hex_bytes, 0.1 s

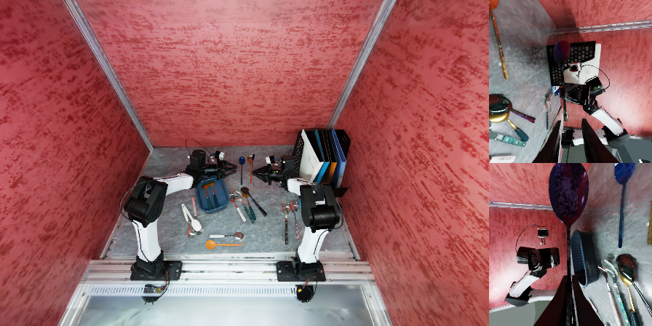R 57 741 550, -91 26 31, 27 96 -1, 6. L -44 710 550, 97 16 18, 16 -99 0, 26. Camera 901, 1 77 64, 100 -1 0

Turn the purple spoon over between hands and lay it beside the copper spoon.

87384A8156DF813791FFF7A57BC7D193B8777ECB64
